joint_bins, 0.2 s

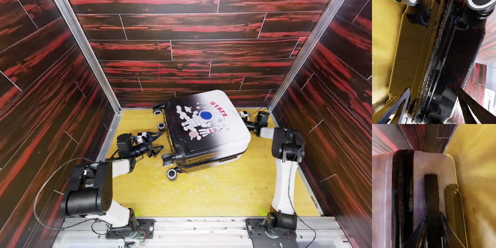R joints -10 146 96 19 -79 60, 550 -232 69, 33 94 -10, -4 -9 -99, 24. L joints 5 93 33 38 58 -83, 369 194 143, 56 -80 -20, 28 -4 96, 91. Camera -46 58 797, 63 0 -78, 0 -100 -1

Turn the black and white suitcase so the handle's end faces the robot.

128 128 128 128 128 128 0 130 81 99 110 128 138 249
